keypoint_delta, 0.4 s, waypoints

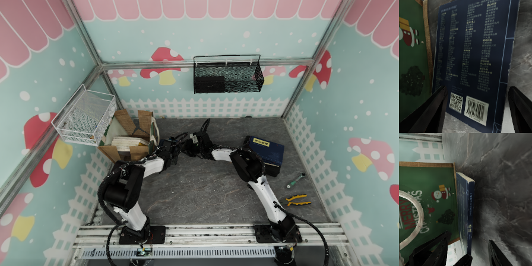R -117 845 578, -89 39 23, 38 92 -7, 47. L -192 842 526, -16 76 63, 96 26 -7, 71. Camera 890, 0 77 64, 100 0 0

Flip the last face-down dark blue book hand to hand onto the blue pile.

R497506503503505503500497503 L496497498482502502492498495
